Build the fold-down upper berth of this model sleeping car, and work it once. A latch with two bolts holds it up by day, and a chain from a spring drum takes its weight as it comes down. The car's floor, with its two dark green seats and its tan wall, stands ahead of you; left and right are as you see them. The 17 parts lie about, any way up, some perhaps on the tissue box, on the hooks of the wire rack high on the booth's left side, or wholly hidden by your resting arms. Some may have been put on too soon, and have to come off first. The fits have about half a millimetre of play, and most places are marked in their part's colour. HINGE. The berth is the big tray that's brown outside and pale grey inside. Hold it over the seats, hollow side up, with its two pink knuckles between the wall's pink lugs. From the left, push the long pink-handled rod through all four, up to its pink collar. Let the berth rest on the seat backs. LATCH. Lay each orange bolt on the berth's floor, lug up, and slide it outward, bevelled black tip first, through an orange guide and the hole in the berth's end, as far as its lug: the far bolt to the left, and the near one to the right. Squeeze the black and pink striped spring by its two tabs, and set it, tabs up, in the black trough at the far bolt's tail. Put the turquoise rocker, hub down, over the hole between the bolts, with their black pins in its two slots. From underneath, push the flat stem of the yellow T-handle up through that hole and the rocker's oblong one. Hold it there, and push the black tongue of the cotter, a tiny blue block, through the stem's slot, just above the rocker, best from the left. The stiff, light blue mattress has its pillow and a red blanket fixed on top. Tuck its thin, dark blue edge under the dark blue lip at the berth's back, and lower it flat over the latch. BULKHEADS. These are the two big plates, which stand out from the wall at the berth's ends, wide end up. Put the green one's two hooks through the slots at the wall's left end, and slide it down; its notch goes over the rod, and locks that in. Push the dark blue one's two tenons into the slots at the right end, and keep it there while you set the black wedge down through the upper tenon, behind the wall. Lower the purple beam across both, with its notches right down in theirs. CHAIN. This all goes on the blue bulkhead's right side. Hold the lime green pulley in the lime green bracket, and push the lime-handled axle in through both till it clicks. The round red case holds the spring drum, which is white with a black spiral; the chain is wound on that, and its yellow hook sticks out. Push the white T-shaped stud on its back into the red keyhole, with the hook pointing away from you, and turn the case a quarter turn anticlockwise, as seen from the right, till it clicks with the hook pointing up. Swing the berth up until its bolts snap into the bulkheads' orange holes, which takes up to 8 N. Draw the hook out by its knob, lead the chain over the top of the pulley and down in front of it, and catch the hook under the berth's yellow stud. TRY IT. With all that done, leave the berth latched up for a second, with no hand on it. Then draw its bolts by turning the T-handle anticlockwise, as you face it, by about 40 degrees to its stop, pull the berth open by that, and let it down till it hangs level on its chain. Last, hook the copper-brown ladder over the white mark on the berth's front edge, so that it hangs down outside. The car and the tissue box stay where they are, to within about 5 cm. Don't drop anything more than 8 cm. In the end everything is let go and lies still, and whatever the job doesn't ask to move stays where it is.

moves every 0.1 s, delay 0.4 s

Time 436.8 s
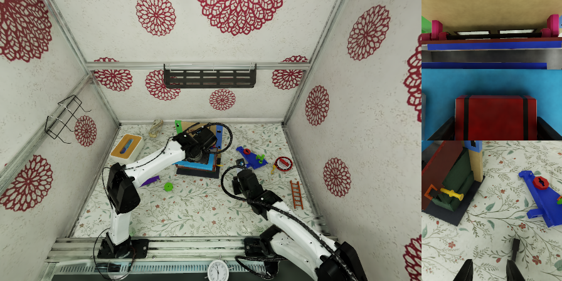C550 R532688357484563576597494524030 L483678378499588547599508488070

L505505502
L506505501
L507505502
L508505502499500499490
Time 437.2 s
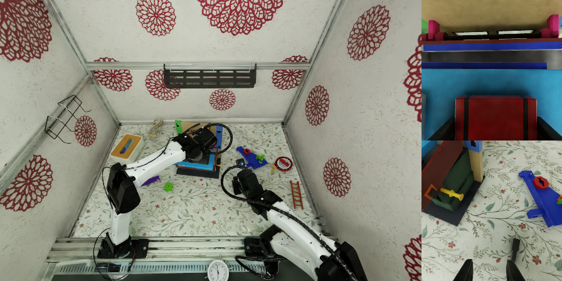C550 R532688357484563576597494524030 L484678378500588547599507488070

L508505503
L507505503
L507505503
L507505503
L507505503
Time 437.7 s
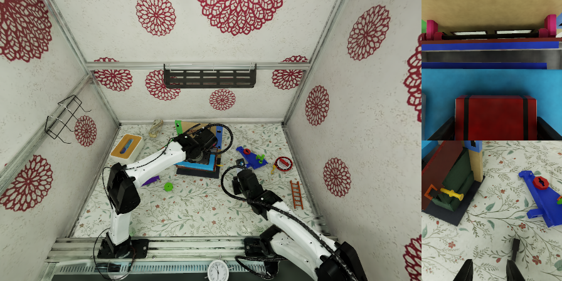C550 R532688357484563576597494524030 L484678378500588547599507488070

L507505503
L505506501
L503504500
hold
hold
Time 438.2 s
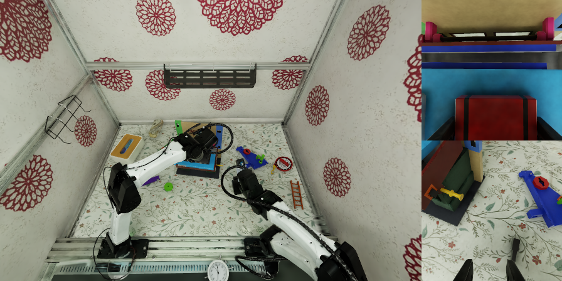C550 R532688357484563576597494524030 L485678379500588547599506488070

hold
hold
L501501499
L501501499500501499490
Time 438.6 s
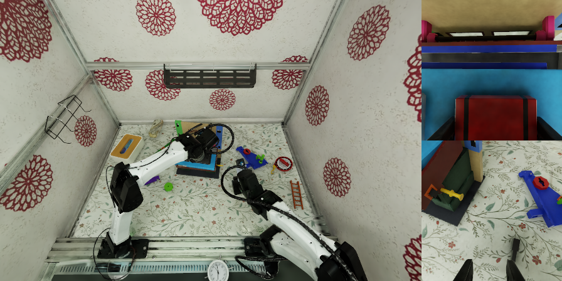C550 R532688357484563576597494524030 L486680379500588547599506488070

hold
L501502500500501498490
L501502500
L500502500500501497490
L500500500500501497490
L500497500500501496490
L500497500500501496490
L500497500500501496490
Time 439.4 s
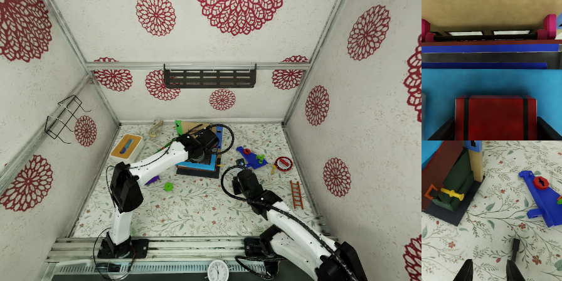C550 R532688357484563576597494524030 L486681379500589546599506488070

L500497501500501497490
L500497501
L500497500
L500497500
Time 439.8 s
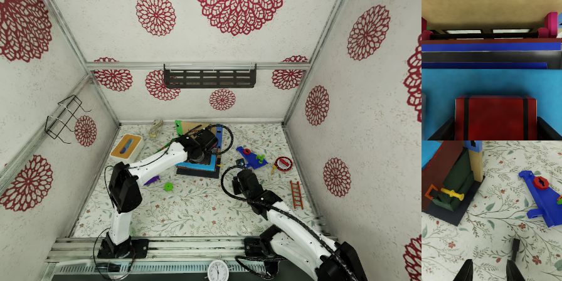C550 R532688357484563576597494524030 L486682379502589546599504488070

L500497500
L500497500
L500496500
L500497500
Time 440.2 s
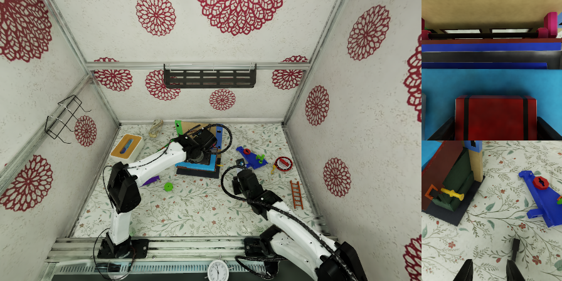C550 R532688357484563576597494524030 L485682379503589546599502488070

L500497500
L500497500
L500498500
hold
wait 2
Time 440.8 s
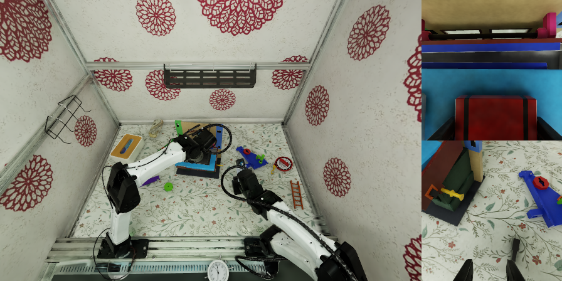C550 R532688357484563576597494524030 L485681379504589546599502487070

hold
L500500501501499499490
L499500502
L499500503
L499500504501499498490
L498501505
L498501505502499498490
L499500504
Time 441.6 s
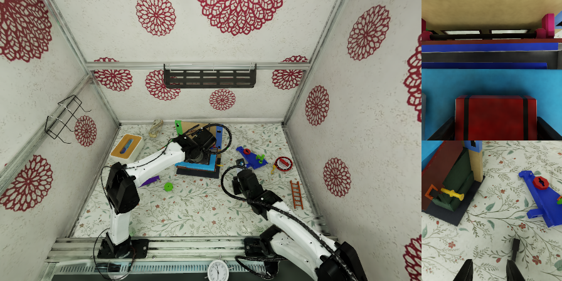C550 R532688357484563576597494524030 L485681379505589546599501487070

L500500504
L500500504
L500500504
L500500504
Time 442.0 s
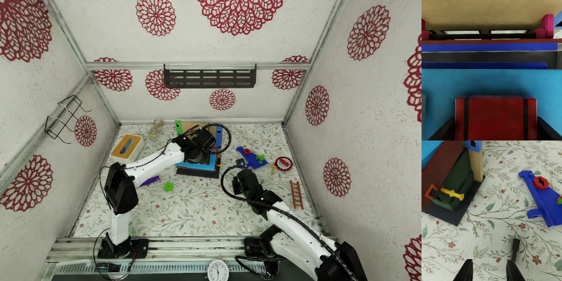C550 R532688357484563576597494524030 L485681379506588547599500487070

L500500504
L500500503
L500501502
hold
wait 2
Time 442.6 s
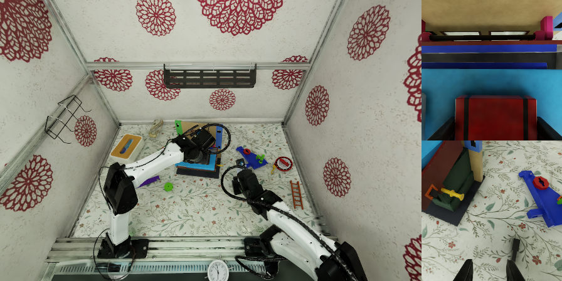C550 R532688357484563576597494524030 L485681379507588547599499487070

hold
hold
hold
hold
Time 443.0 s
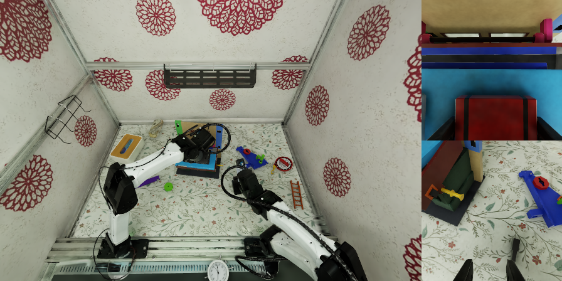C550 R532688357484563576597494524030 L485681380507588547599499488070

hold
hold
hold
hold
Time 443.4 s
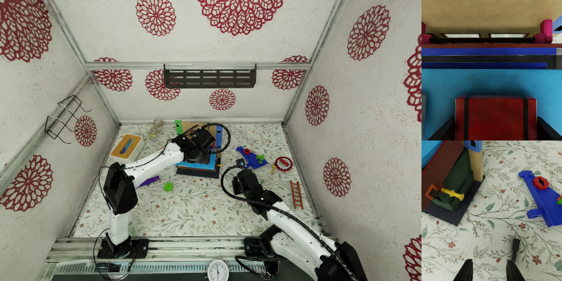C550 R532688357484563576597494524030 L485681380507588548599499488070

hold
hold
hold
hold
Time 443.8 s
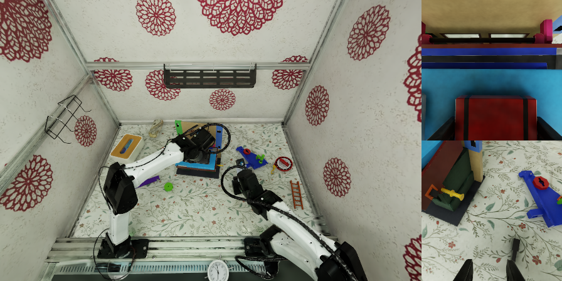C550 R532688357484563576597494524030 L485681380507588548599499488070

hold
hold
hold
hold
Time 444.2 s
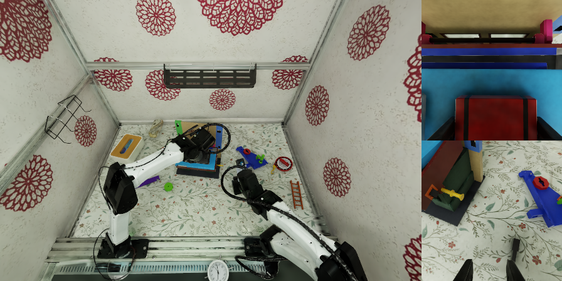C550 R532688357484563576597494524030 L485681380507588548599499488070

hold
hold
hold
hold
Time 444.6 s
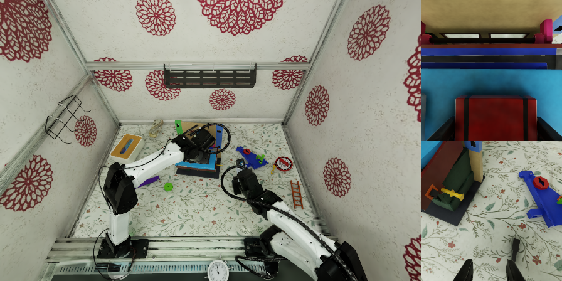C550 R532688357484563576597494524030 L485681380507588548599499488070

hold
hold
hold
hold
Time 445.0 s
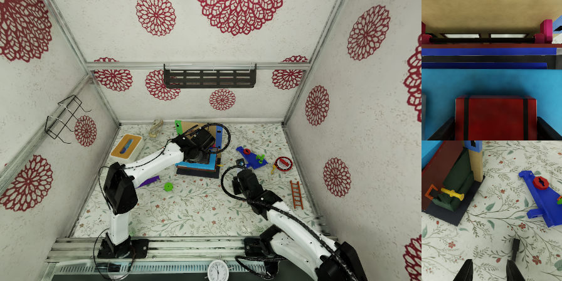C550 R532688357484563576597494524030 L485681380507588548599499488070

hold
L499500501
L499499501
L500499501
L500498501
L500498502
L500497503
L500497503
L500496503
L500496503
L500496503
L500497503
L500497503
L500499503
L500502502
L498507500
L498507499
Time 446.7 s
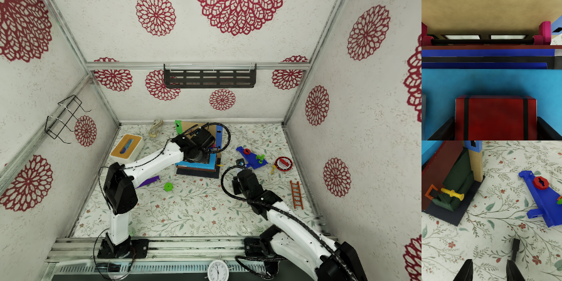C550 R532688357484563576597494524030 L485680380507587548599499488070

L498505499
L498503499
L498503499
L498503499
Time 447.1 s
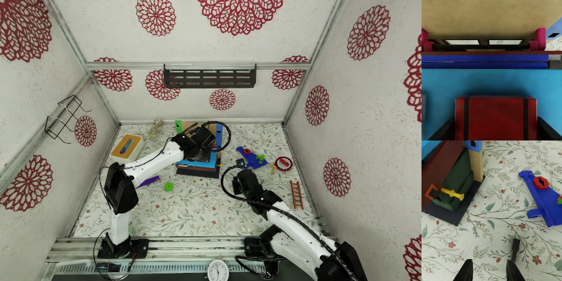C550 R532688357484563576597494524030 L486679381508587549599498487070

L498503499
L498503499
L499503499
L498503499
L499503499
L499503499
L498503499
L498503499
L499503499
L499503499
L499503499
L499503499
L499503499
L499503498499500500490
L499503498499500499490
L499502498
L498503498
L498503498
L497502498
L497502498
L496502498
L496502498
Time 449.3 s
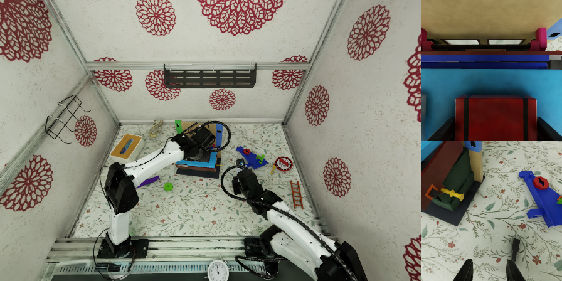C550 R532688357484563576597494524030 L486679381508587548599498487070

L495502498
L495502498
L495502498
L495502498
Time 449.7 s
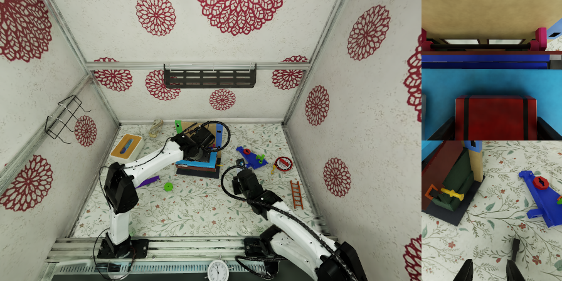C550 R532688357484563576597494524030 L486679381509587548599497487070

L495502498
L495501498
L495502498
L495502498
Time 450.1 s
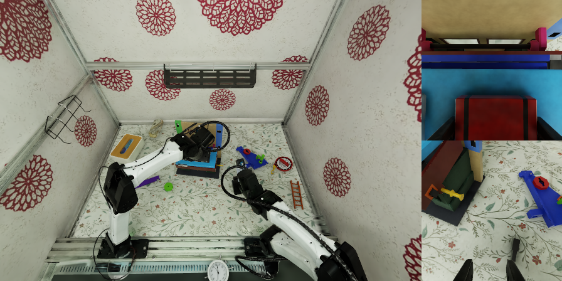C550 R532688357484563576597494524030 L486679381509587548599497487070

L495502498
L496500498500500500490
L498498499500500499490
L499497499500499498490
L501495499
L501495499
L501495499
L501495500
L501495500
L501495500
L501495500
L501495500
L501495500
L501495500
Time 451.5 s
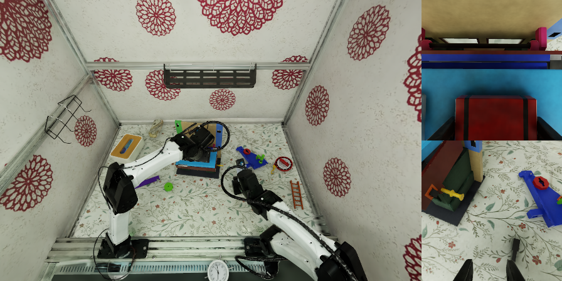C550 R532688357484563576597494524030 L486679381510587548599496488070

L501495500
L501496500
L501496501
L503494503502501498490
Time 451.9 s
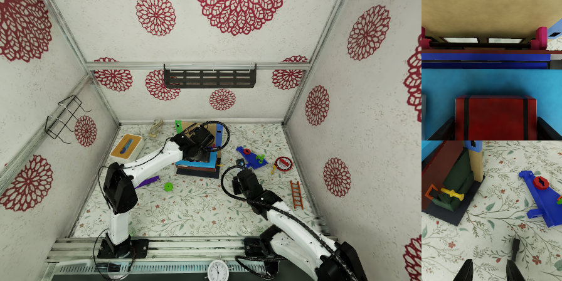C550 R532688357484563576597494524030 L486679381509588547599496488070

L503494503502501497490
L503494503502500497490
L503494503502500498490
L503494503502500498490
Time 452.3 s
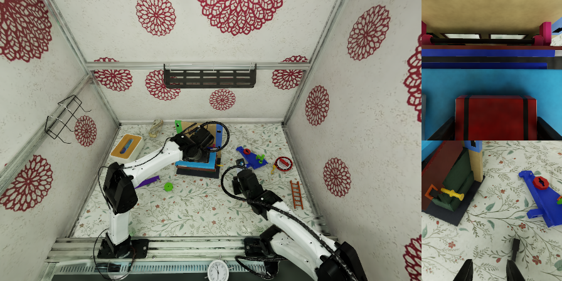C550 R532688357484563576597494524030 L485680380509588546599497488070

L503494503
L503495503
L502495502
L502495502
L501496501
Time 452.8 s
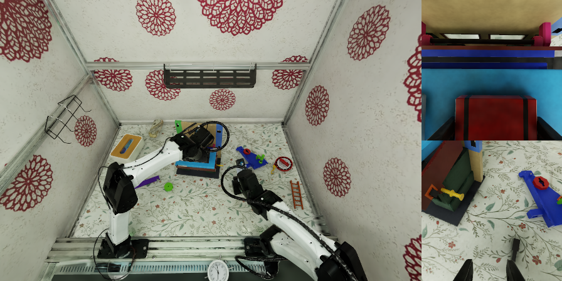C550 R532688357484563576597494524030 L485680380509588546599496488070

L501497500
hold
hold
hold
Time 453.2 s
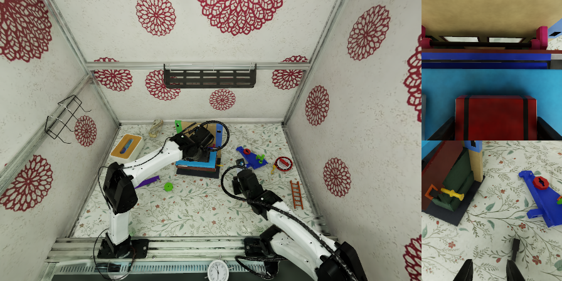C550 R532688357484563576597494524030 L486679381510588547599495488070

hold
hold
hold
hold
hold
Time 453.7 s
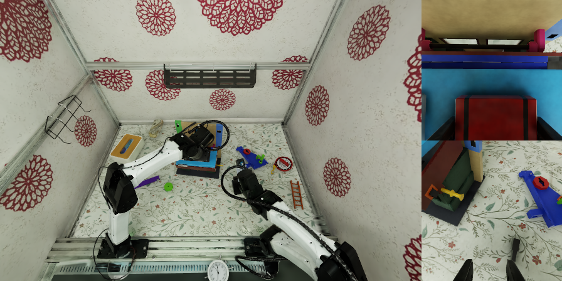C550 R532688357484563576597494524030 L486679381510587547599495488070

hold
hold
hold
hold
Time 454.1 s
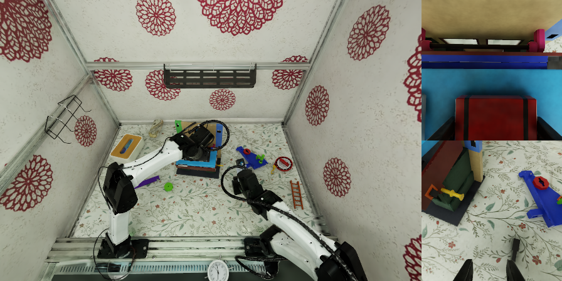C550 R532688357484563576597494524030 L486679381510587547599494488070

hold
hold
hold
hold
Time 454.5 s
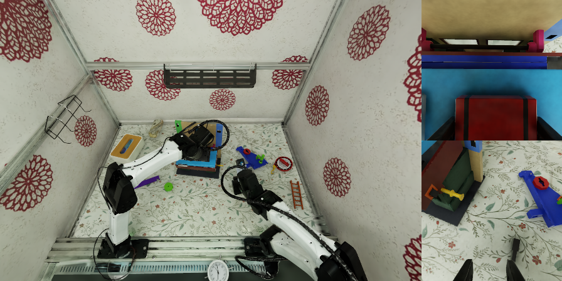C550 R532688357484563576597494524030 L486678381511587548599494488070

hold
hold
hold
hold
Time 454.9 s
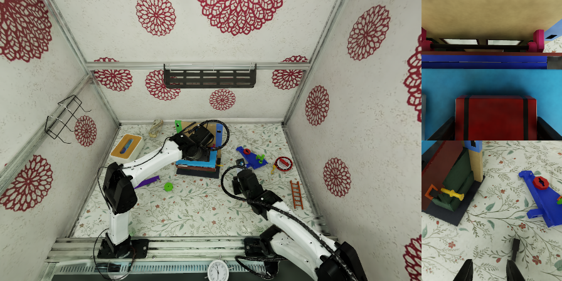C550 R532688357484563576597494524030 L486678381511587548599494488070

hold
hold
hold
hold
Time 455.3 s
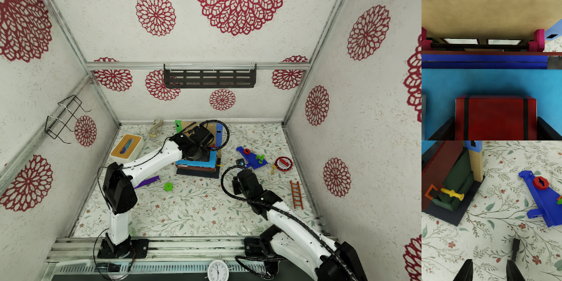C550 R532688357484563576597494524030 L486678381510587547599495488070

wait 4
L499501500
L498501500
L497501501
L497501500
L497501501
L496501502
L497500502501499501490
